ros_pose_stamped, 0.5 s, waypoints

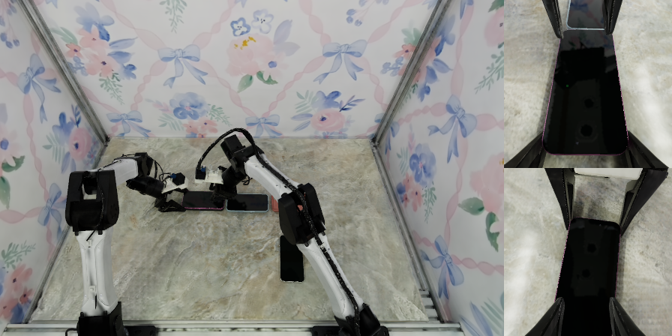R 436 88 54, -8 64 -76, 99 13 1, 45. L 435 196 14, -1 -77 -64, -100 1 1, 74. Camera -114 -45 872, 63 0 -78, 0 -100 0
right_pose: {position: {x: 0.4357, y: 0.0876, z: 0.0543}, orientation: {x: -0.618, y: -0.707, z: -0.228, w: 0.256}}
right_gripper: {position: 0.0454}
left_pose: {position: {x: 0.4351, y: 0.1961, z: 0.0138}, orientation: {x: 0.640, y: -0.642, z: 0.294, w: 0.304}}
left_gripper: {position: 0.0739}

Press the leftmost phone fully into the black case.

right_pose: {position: {x: 0.4353, y: 0.1195, z: 0.0359}, orientation: {x: -0.604, y: -0.679, z: -0.269, w: 0.320}}
right_gripper: {position: 0.0000}
left_pose: {position: {x: 0.4351, y: 0.1961, z: 0.0138}, orientation: {x: 0.637, y: -0.643, z: 0.300, w: 0.300}}
left_gripper: {position: 0.0673}
